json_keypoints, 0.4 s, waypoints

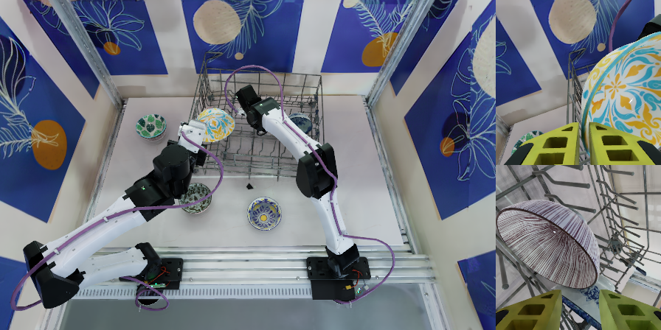R 519 -98 162, 62 -30 -72, 59 -41 69, 25. L 306 134 361, 99 -10 -13, -13 -94 -31, 4. Camera -160 -20 960, 51 1 -86, -1 -100 -1
{"right": {"points": [444.5, -61.4, 248.0, 506.3, -88.8, 146.3, 532.7, -107.2, 177.1]}, "left": {"points": [187.5, 145.6, 376.8, 304.2, 122.5, 357.1, 307.5, 145.3, 364.4]}}

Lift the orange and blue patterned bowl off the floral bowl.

{"right": {"points": [446.3, -65.8, 248.8, 508.9, -98.4, 149.3, 534.0, -116.1, 180.4]}, "left": {"points": [186.0, 149.3, 366.1, 302.4, 127.6, 344.3, 305.4, 146.5, 351.0]}}
